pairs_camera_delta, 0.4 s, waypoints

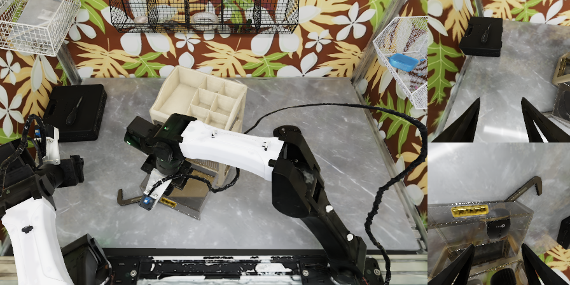R -129 92 754, -19 42 89, -89 -45 2, 72. L -377 55 708, -11 -21 97, 99 -11 9, 67. Camera 761, 0 -60 -80

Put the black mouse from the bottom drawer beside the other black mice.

R: position x=-6 y=+16 z=+36 rotation rx=+0.6 ry=+0.9 rz=-0.1 grip=+1 | L: grip=+1
